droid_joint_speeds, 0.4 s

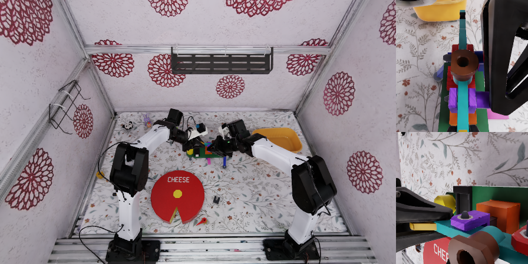R joints 28 106 77 -21 -29 46, 382 -6 139, 28 68 -67, 1 -70 -71, 12. L joints -18 120 94 -38 50 58, 413 35 134, 3 -82 -57, -100 -3 -2, 7. Camera -129 61 885, 64 -1 -77, -1 -100 0

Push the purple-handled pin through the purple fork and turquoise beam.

[0.00, 0.00, 0.00, 0.00, 0.00, 0.00, 1.00, 0.00, 0.00, 0.00, -0.01, 0.00, 0.00, 1.00]
